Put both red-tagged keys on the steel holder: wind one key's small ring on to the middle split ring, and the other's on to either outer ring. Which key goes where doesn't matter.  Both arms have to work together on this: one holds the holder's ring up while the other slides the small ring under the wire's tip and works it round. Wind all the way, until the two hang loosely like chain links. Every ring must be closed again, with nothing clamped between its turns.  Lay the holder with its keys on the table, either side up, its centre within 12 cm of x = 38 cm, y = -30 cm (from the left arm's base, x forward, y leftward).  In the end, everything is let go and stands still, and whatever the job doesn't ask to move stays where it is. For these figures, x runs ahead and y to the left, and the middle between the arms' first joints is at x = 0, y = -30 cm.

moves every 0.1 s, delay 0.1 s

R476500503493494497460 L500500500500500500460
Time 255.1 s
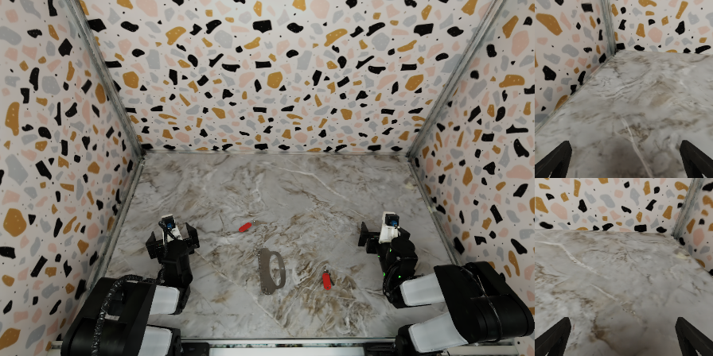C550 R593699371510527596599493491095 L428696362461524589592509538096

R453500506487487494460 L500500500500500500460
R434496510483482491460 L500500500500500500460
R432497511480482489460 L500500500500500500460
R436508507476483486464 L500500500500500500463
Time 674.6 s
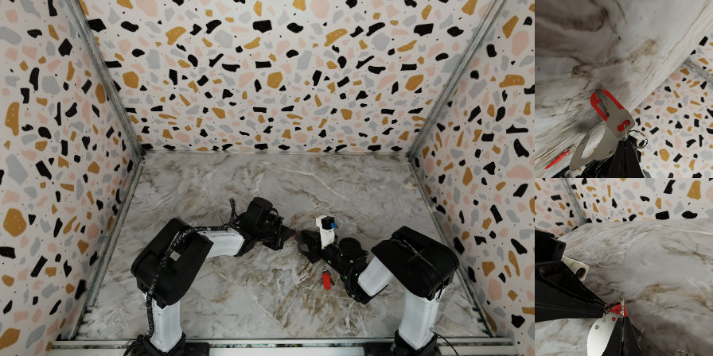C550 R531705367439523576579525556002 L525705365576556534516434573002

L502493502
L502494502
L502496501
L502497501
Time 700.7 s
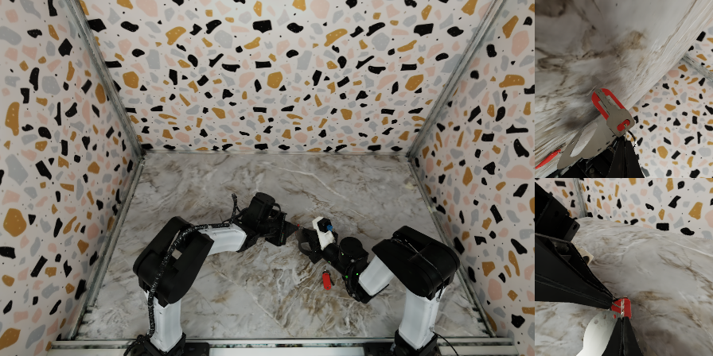C550 R532704367439521576578501563002 L527702368577554533517433572002

R501504501504499492499 L503496499
R501504501503499494499 L503496498
R501504501501500496499 L503496498
R501504501500500497499 L503496499
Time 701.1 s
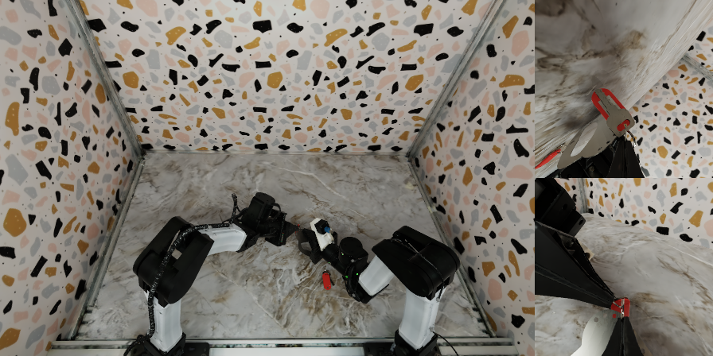C550 R532704367439521576577495564002 L527702368577554533516433572002

R501504501 L503496499
R501504501 L503496498
R501504500 L503496499
R501504500 L502496499
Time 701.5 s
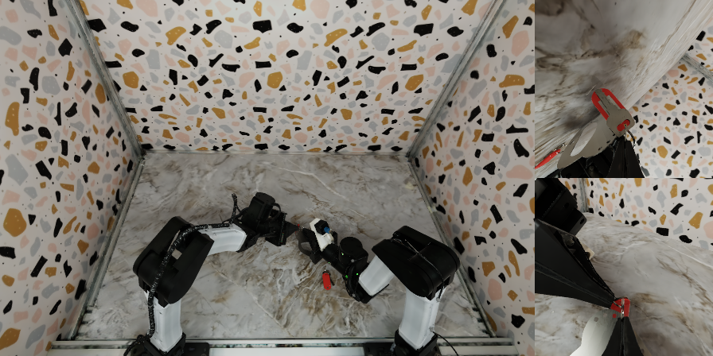C550 R532704367439521576577494564002 L528702368577554533516433572002

R501505500 L502497499
R501505500 L502497499
R501505500 L502498498
R500505500 L501498498
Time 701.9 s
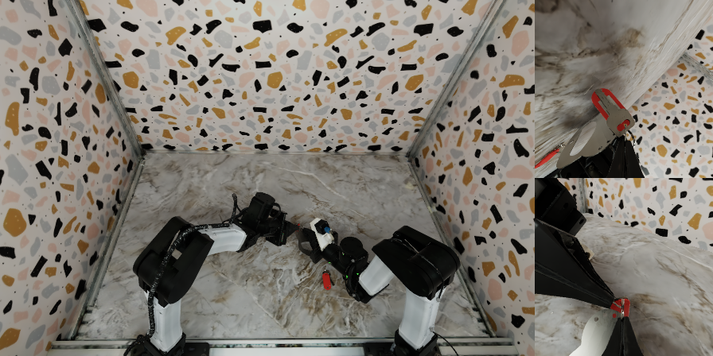C550 R532704368439521576577494563002 L528701368578553533516432572002

R500506499 L501499498
R500506499 L501499498
R500506499 L501499498
R500506499 L501500498
R500506499497500499499
R500506499496501501499 L500500499
R500506499494501503499
R499506499492502506499 L500501499499500500500
R499506498490502508499 L499502500
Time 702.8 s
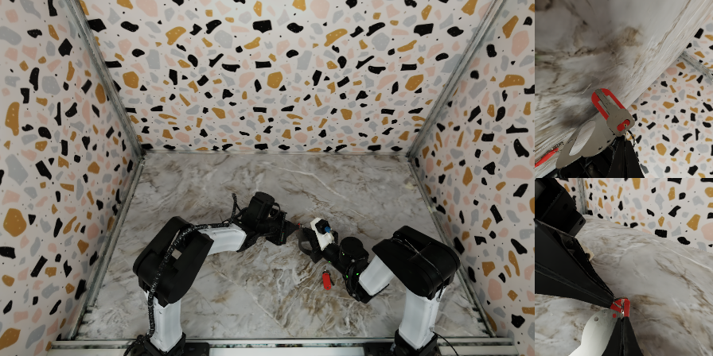C550 R532703368439520577578495563002 L528701368578553533516432571002

R499506498488503511499 L499502500499499501500
R498505498487503512499 L498503501
R498505498487503513499 L497503501
R498505498487503512499 L497504502499498502500
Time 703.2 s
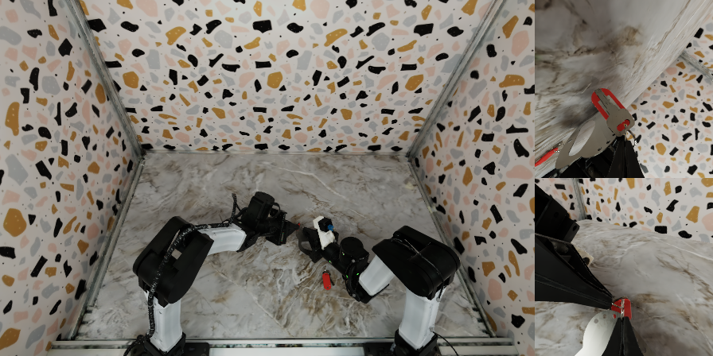C550 R533703368439520577579508561002 L528701368579552533516432571002

R498505498488502511499 L497504502499498502500
R497505497489502509499 L496505502499498502500
R497505497491501507499 L496505502499498502500
R497505497492501505499 L496505502499498503500
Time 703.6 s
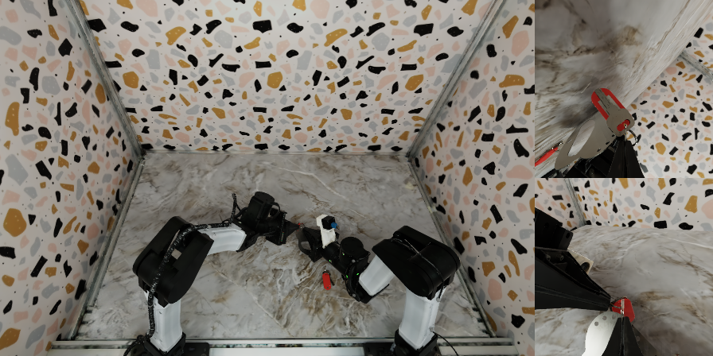C550 R533703368439520577579520558002 L528701368579552533516432571002

R497505498494501504499 L496505502499498503500
R497505497495500502499 L496505502499498503500
R497505498496500501499 L496505502499498502500
R497505497496500501499 L496505502499498502500
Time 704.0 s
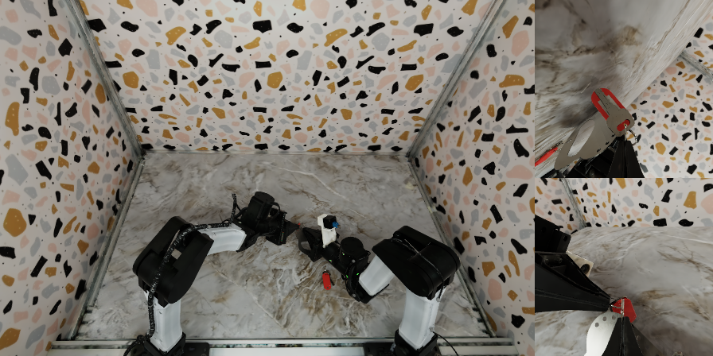C550 R533703368439520577579523557002 L528701368579552533516432571002

R497505497496500501499 L496505502499498502500
R498505498496499500499 L497505502499498502500
R498505498497499500499 L497505502499498502500
R498505498497499500499 L497505501499498502500
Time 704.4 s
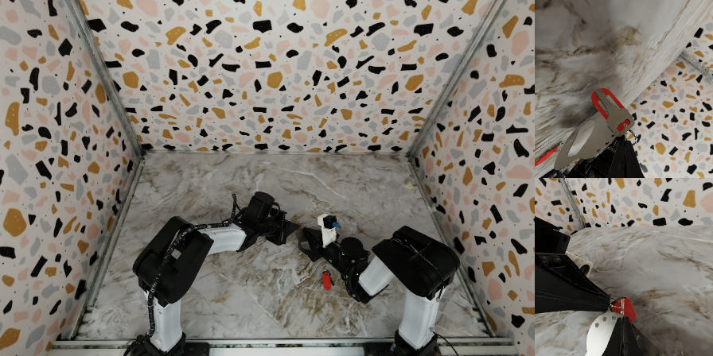C550 R532703368439520577579524556002 L528701368579553533516432572002

R498504498 L497504502
R498503498 L498503502
R499503499 L498502502
L499501502
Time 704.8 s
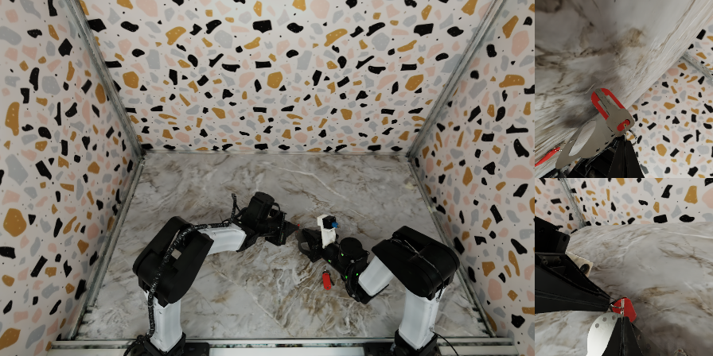C550 R532704367439521576579525556002 L527702367578554532516433572002

L499501502
hold
R499500500
R499500500499500501499
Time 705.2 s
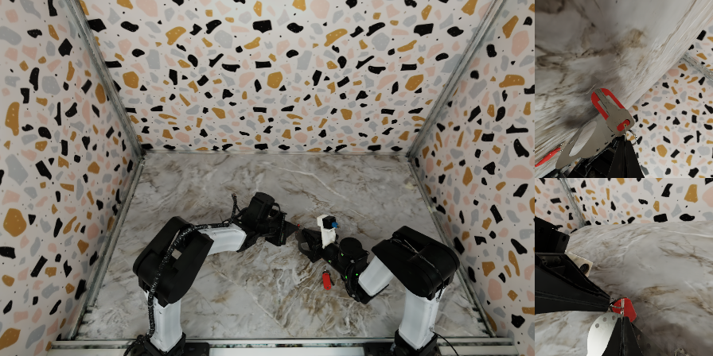C550 R532704367439521576579526556002 L527702367578554533516433572002

R499499500498500503499
R498499500497500505499
R498498499495501507499 L500501501
R497497499494501509499 L500502500
R497496499493501511499 L500503500500500501500
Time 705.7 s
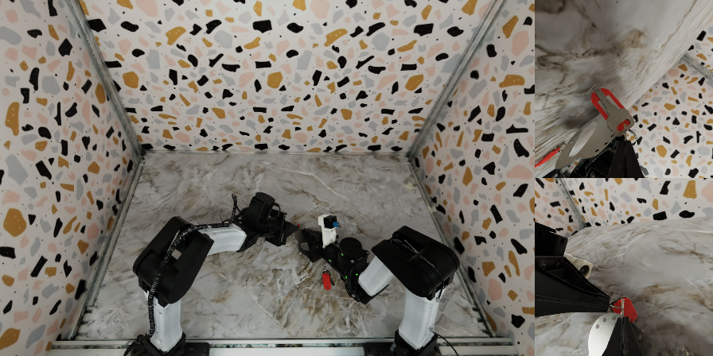C550 R532704367439521576578532553002 L527702367578554533516433573002

R496495499492501513499 L500503500
R496494499492501513499 L499504500
R495493499492501513499 L499504500
R495492499494500512499 L499504499
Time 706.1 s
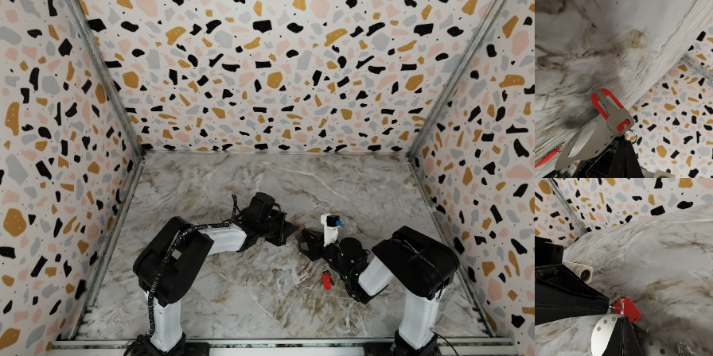C550 R532704367439521576576545548002 L527702367577554533516433573002

R495492499495500511499 L499505499
R494491499497499508499 L499505499
R494491499499499507499 L499505499
R494491499500499505499 L499505499
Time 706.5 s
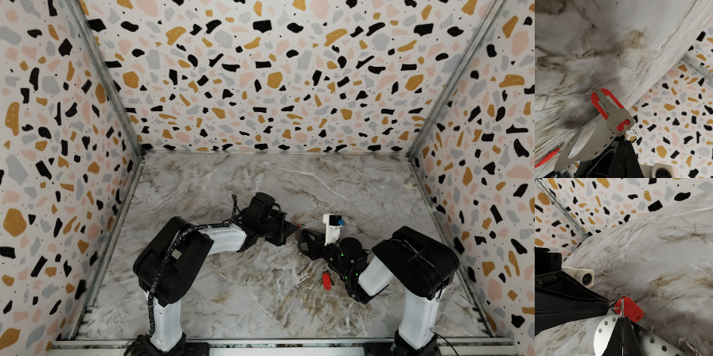C550 R532704367439521576573553543002 L527702368577554533516433573002

R495491499501498503499 L499505499
R495491499502498502499 L500505499
R495491499503498502499 L499505498
R495491499503498502499 L499505498
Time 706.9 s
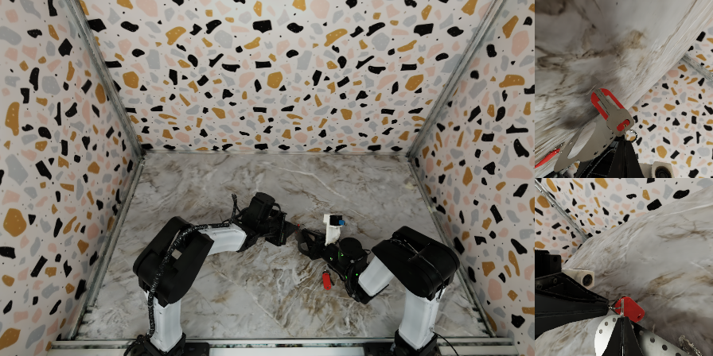C550 R532704367439522576572555542002 L527702368577554533516433573002

R495491499503498502499 L499505499
R495491499503498502499 L499505499
R495491499503498502499 L499505499
R495492499503498501499 L500504499
R495493499503498501499 L500504499
R495494499502498501499 L500502500
R496496498 L500501501
R497499498501498500499 L500499502501500500500
R497501497500498499499 L501497503502500499500
R498504497499498498499 L501495504
R498506497498498498499 L501493505503500498500
R499507496498498498499 L502492505504500498500
R499509496497498497499 L502491506504500498500
R499509496497498497499 L502491506504500498500
R499509496497498497499 L502491506504500498500
R499509496497498497499 L502491506504500498500
R499509496497498497499 L502491506504500498500
R499509496497498497499 L502491506504500498500
R499509496497498497499 L502491506504500498500
R499509496497498497499 L502491506504500498500
R499509496497498497499 L502491506504500498500
R499509496497498497499 L502491506504500498500
R499509496497498497499 L502491505504500498500
R499509496497498497505 L502491505504500498500
R499509496497498497500 L502491505504500498500
R499509496497498497500 L502491506504500498500
R499509496497498497500 L502492505503500498500
R499509495497498497500 L502492505503500498500
R499509495497498497500 L502491505504500498500
R499509495497498497500 L502491505504500498500
R499509495497498497500 L502491505504500498500
R499509496497498497500 L502491505503500498500
R499509496497498497500 L502492505503500498500
R499509495497498497500 L502492505503500498500
R499509495497498497500 L502491505503500498500
R499509496497498497500 L502491505504500498500
R499509495497498497500 L502491505503500498500
R499509496497498497500 L502491505503500498500
R499509495497498497507 L502491505503500498500
R499509495497498497500 L502491505503500498500
R499509496497498497500 L502492505503500498500
R499509495497498497500 L502491505503500498500
R499509495497498497500 L502491505503500498500
R499509495497498497500 L502491505503500498500
R499509495497498497500 L502491505503500498500
R499509496497498497500 L502492505503500498500
R499509496497498497500 L502491505503500498500
R499509495497498497500 L502491505503500498500
R499509495497498497500 L502492505503500498500
R499509495497498497500 L502492505503500498500
R499509496497498497500 L502491505503500498500
R499509496497498497500 L502491505503500498500
R499509495497498497500 L502492505503500498500
R499508495497498498500 L502492505503500498500
R499508496497499498500 L502492505503500498500
R499507496497499499500 L501493505503499498500
R499506496496499500500 L501494505503499499500
R498504496496499502500 L500495505
R497503496495499504500 L499497505502499499500
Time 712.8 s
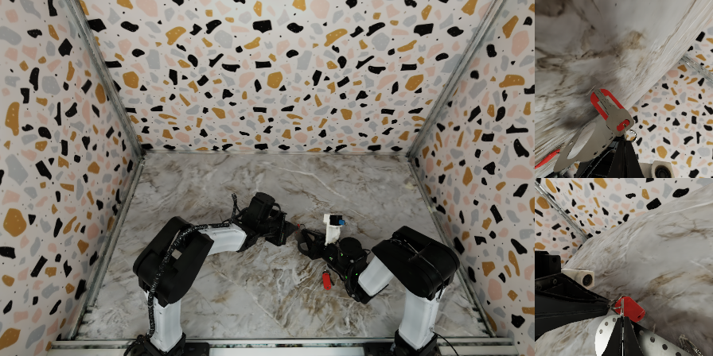C550 R532705367439522576572557541002 L527702368577554533516433572002

R497501496495499505500 L499499505501499500500
R496499496495499506500 L498501504
R496497497496499507500 L497502504501498501500
R495495497497499507500 L497503504
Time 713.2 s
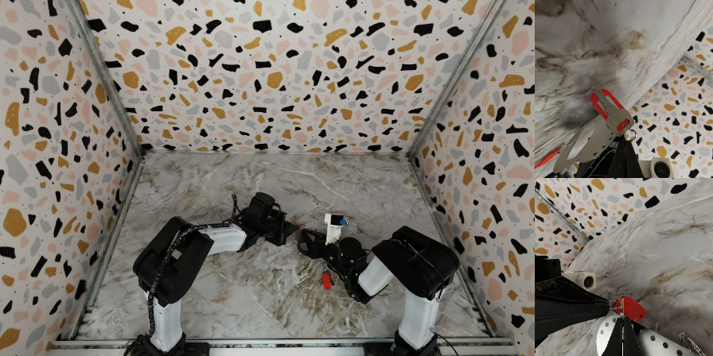C550 R532705367439522576569562537002 L527702368577554533516433572002

R495494497498499506500 L496505504500498502500
R495493497498498506500 L496505504500498502500
R495493497499498505500 L496506504500498502500
R495493497500498504500 L495506504499498502500
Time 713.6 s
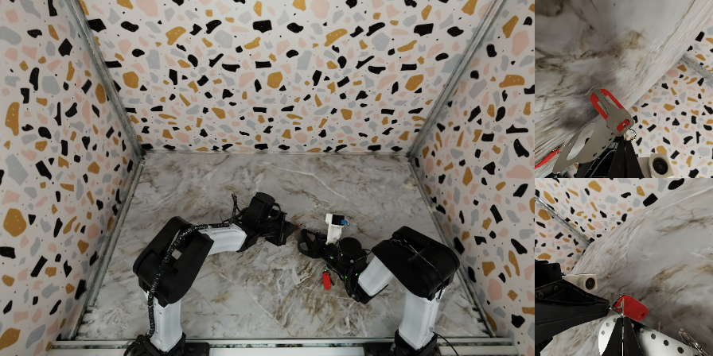C550 R532704367439522576566567534002 L527702368577554533516433572002

R495493497501498503500 L496506504499498502500
R495493497502497502500 L496506504499498502500
R495493497502497502500 L496506504499498502500
R495493497502497502500 L496506504499498502500
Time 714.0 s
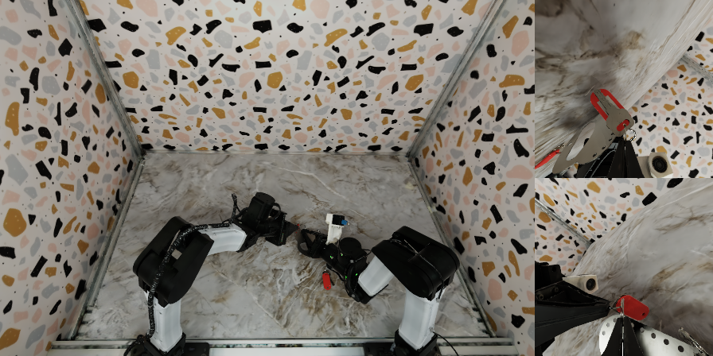C550 R532704367439522576565568533002 L527702368577554534516433572002

R495493497502497501500 L496506504500498502500
R495493497502497501500 L496506504499498502500
R495493497503497501500 L496506503499498502500
R495493497503497501500 L496506503499498502500
R495493497502497501500 L496506504499498502500
R495493497502497502500 L496506503499498502500
R495492497502497502500 L496506503499498502500
R495492497502497503500 L496506503499498502500
R494492497501497504500 L496506503
R494491497500498504500 L496506502
R494491497500498505500 L497506502
R493490497500497506500 L497507501
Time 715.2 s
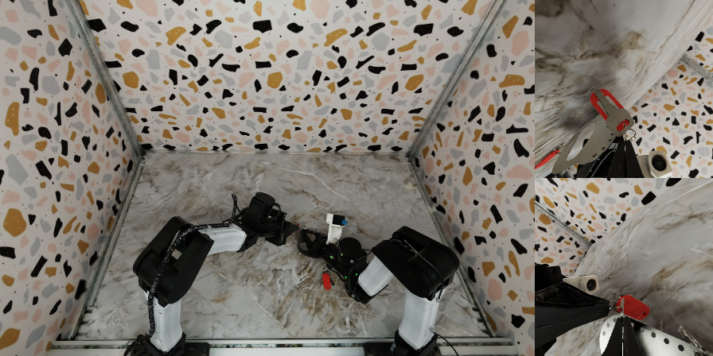C550 R532704367439522576564571531002 L527702368577554534516433572002

R493490497500497506500 L497507501
R493490497500497506500 L497506501
R493489497501497505500 L497506501
R493489497501497505500 L498507500499499502500
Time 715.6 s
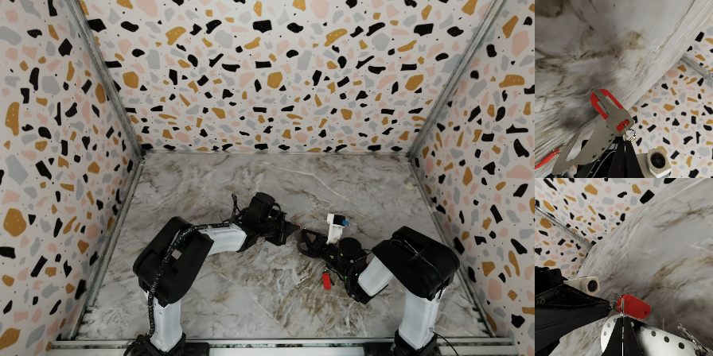C550 R532704367439522576562573528002 L527702368577554534516433572002

R493489497502497504500 L498507500
R493489497502497504500 L498507500
R493489497503497503500 L498507500
R493489497503496503500 L498507500
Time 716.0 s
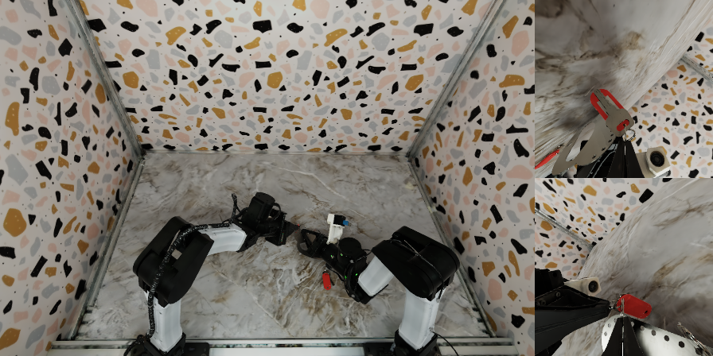C550 R532704367439522576560575527002 L527702368577554534516433572002

R493489497504496502500 L498507500
R493489497504496502500 L498507500
R493489497504496502500 L498506500
R493489497504496502500 L498507500
R493489497504496502500 L498507500
R493489497504496502500 L498507500
R493489497504496502500 L498507500
R493489497504496502500 L498506500
R494490497504496501500 L498506500
R494491498505496499500 L498505500
R495492498506496498500 L499505500499500501500
R495493498507496496500 L499504500
R496495498508496494500 L500503500
R497496498508496492500 L500502500
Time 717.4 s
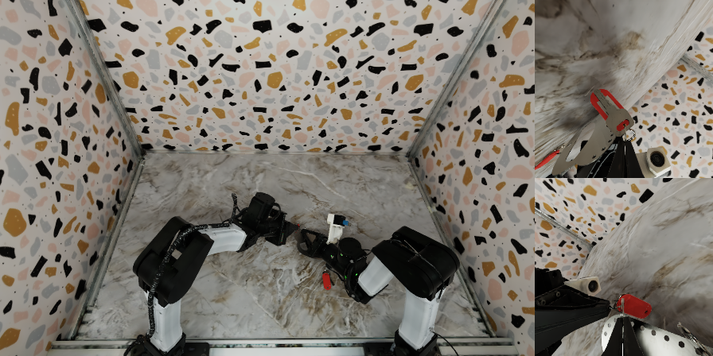C550 R532704367439522576562574528002 L527702368577554534516432572002

R498498499508496492500 L501501499499500500500
R499499499508496491500 L501500499
R499500499507497491500 L501500499500501499500
R500501499507497491500 L502499499
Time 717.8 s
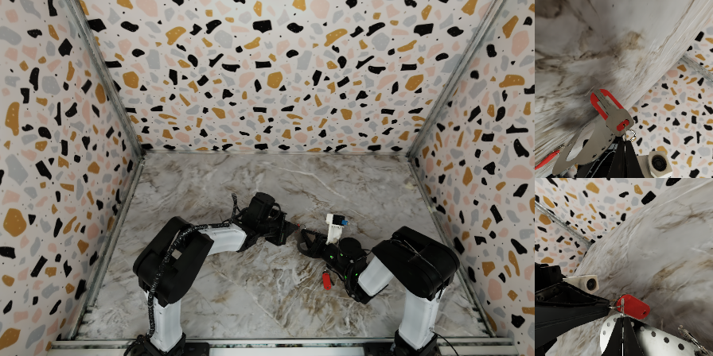C550 R532704367439522576565569532002 L527702368577554534516432572002

R500502499506497491500 L502498499
R501503499505498492500 L502498499
R501503499504498493500 L502498499
R501503499503498494500 L502498499
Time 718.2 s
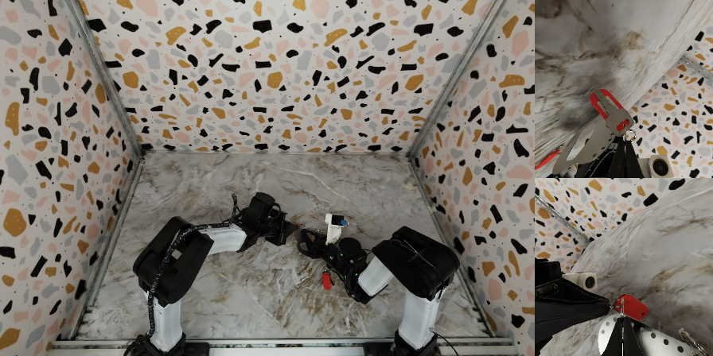C550 R532705367439522576568564536002 L527702368577554534516432572002

R501503499503498495500 L502498499
R501503499502499495500 L502498499
R501503499502499496500 L502498499
R501503499502499496500 L502498499
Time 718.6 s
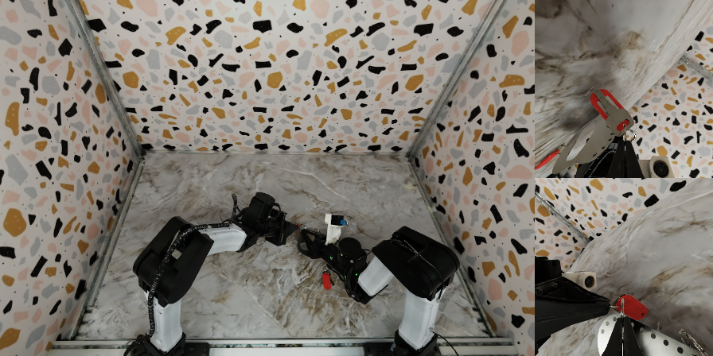C550 R532705367439522576569563537002 L527702368577554534516432572002

R501503499501499496500 L502498499
R501503499501499496500 L502498499
R501503499501499496500 L502498499
R501503499501499496500 L502498499
R501503499501499497500 L502498499
R501503499501499497500 L502498499
R500503499500499498500 L502498499
R500502499499499500500 L502498498
R500502499498500502500 L503498498
R499501499496500504500 L503498498
R499500499495500505500 L503498498
R498500498494500507500 L503499498
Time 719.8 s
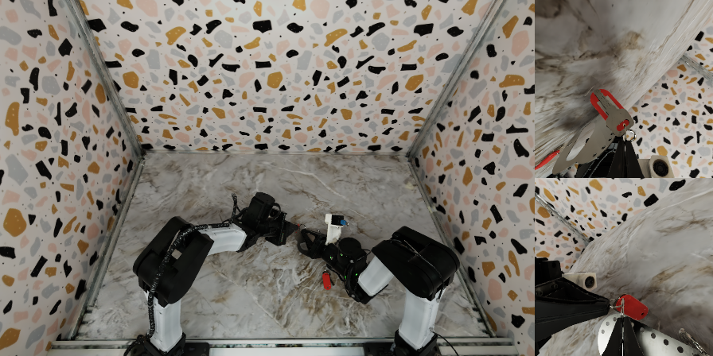C550 R532705367439522576567565535002 L527702368577554534516432572002

R498499498494500507500 L503499497
R497499498494500507500 L503499497499502499500
R497498498495500506500 L503499497
R497498498496500506500 L503499497
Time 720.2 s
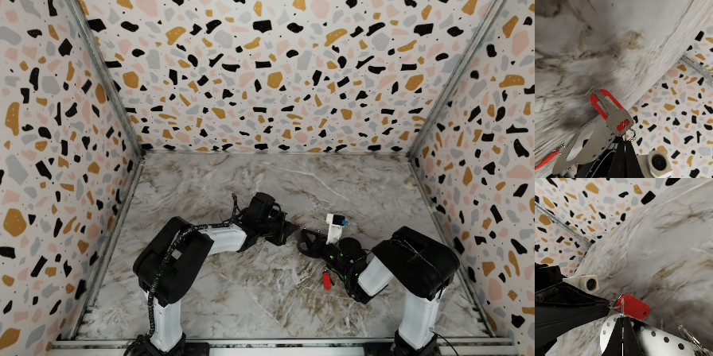C550 R532705367439522576563572530002 L527702368577554534516432572002

R497498498497499504500 L503499498
R497498498498499503500 L503499498
R497498498 L503499498
R497498498 L503499498
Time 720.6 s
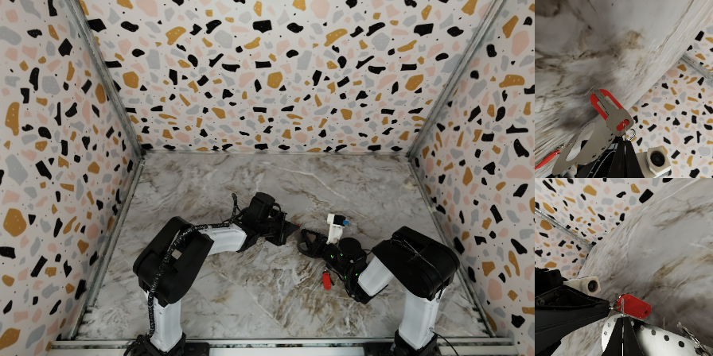C550 R532705367439522576561575527002 L527702368577554534516432572002

R497498498 L503499498
R497498498 L503499498
R497498498 L503499498
R497498498 L503499498
R497498498 L503499498
R497498498 L503499498
R497498498 L503499498
R497498498502498499500 L503499498
R497499498502498498500 L503499498
R497499498503497496500 L503498497
R498500498505497494500 L504497497500502498500
R498501498506496492500 L504497497
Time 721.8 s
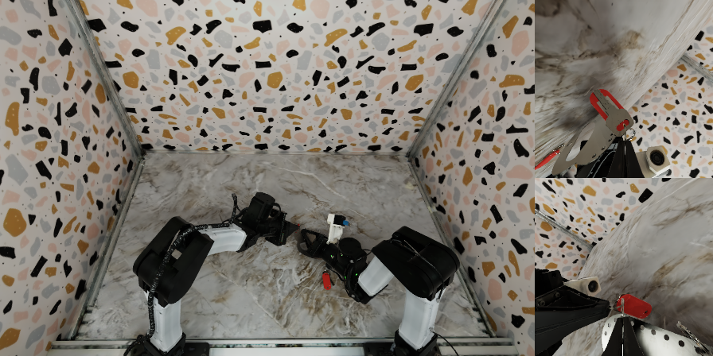C550 R532705367439522576561575527002 L527702368577554534516432572002

R498502498507496490500 L505496497
R499503498507496489500 L505495497500502498500
R499504498508496488500 L506495497500503498500
R500504499508496488500 L506494497500503497500
